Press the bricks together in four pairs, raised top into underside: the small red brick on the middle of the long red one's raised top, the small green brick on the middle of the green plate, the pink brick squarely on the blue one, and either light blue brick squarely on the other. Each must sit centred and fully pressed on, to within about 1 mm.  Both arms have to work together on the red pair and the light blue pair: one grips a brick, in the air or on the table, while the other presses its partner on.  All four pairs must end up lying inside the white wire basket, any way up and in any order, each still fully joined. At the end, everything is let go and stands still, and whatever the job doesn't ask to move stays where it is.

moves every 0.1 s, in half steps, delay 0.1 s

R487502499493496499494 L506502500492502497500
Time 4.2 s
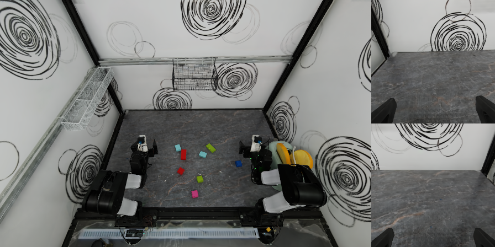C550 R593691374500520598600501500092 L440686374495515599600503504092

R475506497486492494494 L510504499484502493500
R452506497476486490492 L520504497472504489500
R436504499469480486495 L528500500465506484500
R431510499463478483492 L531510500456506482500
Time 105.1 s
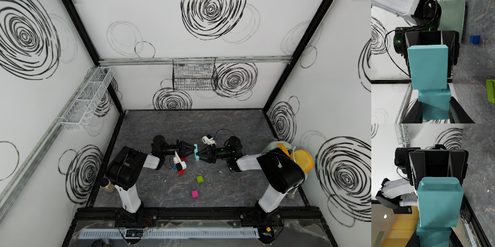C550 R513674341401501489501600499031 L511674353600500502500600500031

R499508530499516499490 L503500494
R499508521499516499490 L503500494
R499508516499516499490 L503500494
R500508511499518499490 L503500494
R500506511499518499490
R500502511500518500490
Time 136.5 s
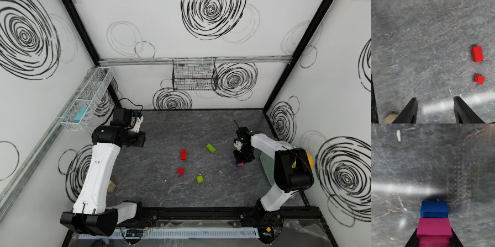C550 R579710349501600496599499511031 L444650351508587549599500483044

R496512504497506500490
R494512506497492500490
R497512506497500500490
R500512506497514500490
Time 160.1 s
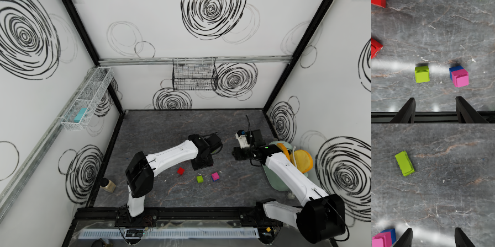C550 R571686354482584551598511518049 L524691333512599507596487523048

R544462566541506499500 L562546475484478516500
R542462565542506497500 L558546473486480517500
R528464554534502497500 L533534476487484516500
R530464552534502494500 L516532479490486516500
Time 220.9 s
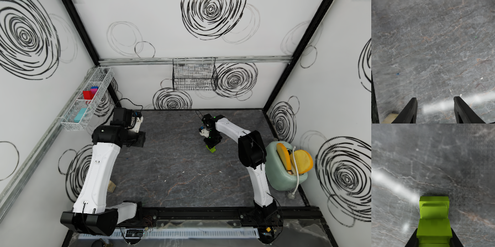C550 R541713378502600499580499560031 L444650351508587549599500483044

R504512501497488500490
R501512501497498500490
R499512501497512500490
R496512499497502500490
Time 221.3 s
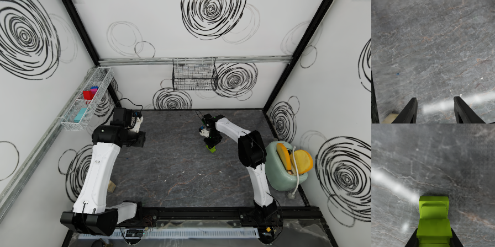C550 R541713378502600499580499560031 L444650351508587549599500483044

R494512500499488499490
R497512500499498499490
R499512501499512499490
R500512503497502500490
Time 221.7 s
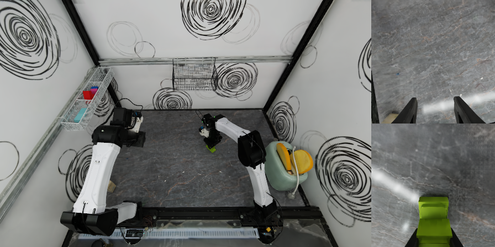C550 R541713378502600499580499560031 L444650351508587549599500483044

R500512506497488500490
R497512503499498501490
R496512501500512500490
R494512500500502500490
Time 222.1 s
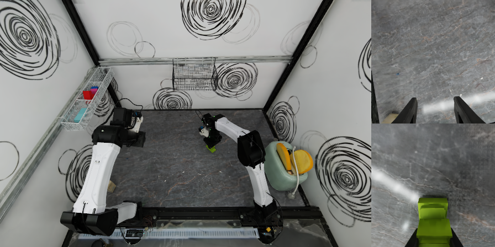C550 R541713378502600498580499560031 L444650351508587549599500483044

R492512500500488500490
R494514500499492501490
R496516501497500500490
R500520500
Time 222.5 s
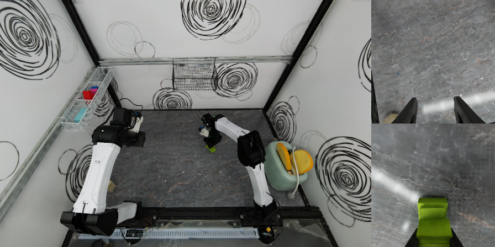C550 R541713379502600498579499561031 L444650351508587549599500483044

R499522499
R500524494
R500528492499502501490
R500528492
R501528490
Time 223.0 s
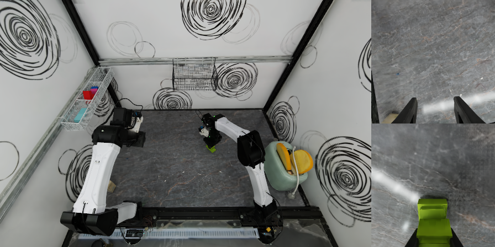C550 R540713379502600499579499561031 L444650351508587549599500483044

R501528490
R503528489
R503528489
R503528489
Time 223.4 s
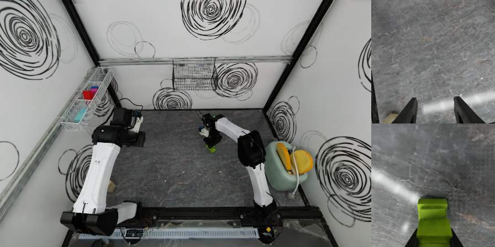C550 R540713379502600499579499561031 L444650351508587549599500483044

R503528489
R503528489
R503528489
R503528489
R503528489
R503528489
R503528489
R503528489
R503528489
R501508493
R500488500
R500474497
R500462492
R503468486
R501474490
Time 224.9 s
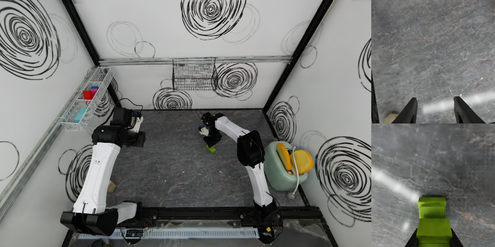C550 R541711378503600497580500561031 L444650351508587549599500483044

R499476496
R496476499
R496476501
R496476501504502504490
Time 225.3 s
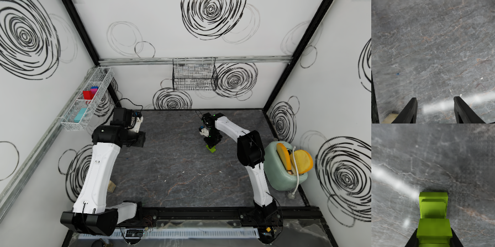C550 R541711378504600496580500561031 L444650351508587549599500483044

R496476501
R494476503504500504490
R494480503
R494488503
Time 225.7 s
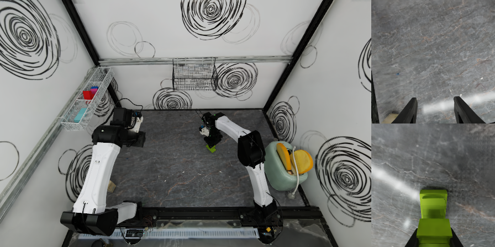C550 R541708378503600497580500560031 L444650351508587549599500483044

R497496500
hold
hold
hold
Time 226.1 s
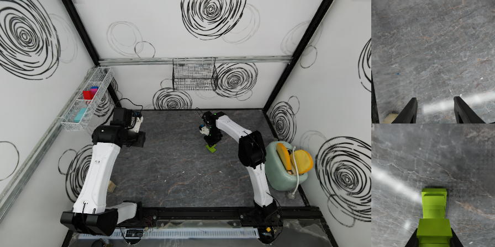C550 R540708378502600498580500560031 L444650351508587549599500483044

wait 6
R500510500
R500516500
R500520500
R500522500
R500526497
R503532494
R503530494
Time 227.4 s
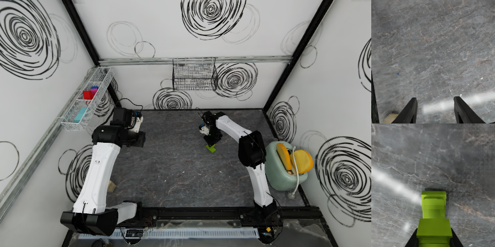C550 R540708379501600499580500560031 L444650351508587549599500483044

R503526494
R501520496
R501520496
R503520494
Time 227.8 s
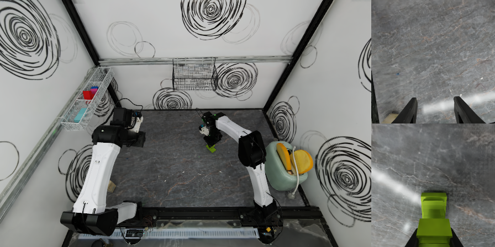C550 R540709379501600499580500560031 L444650351508587549599500483044

R503520494
R503520494
R501514496
R500510497
R500508497
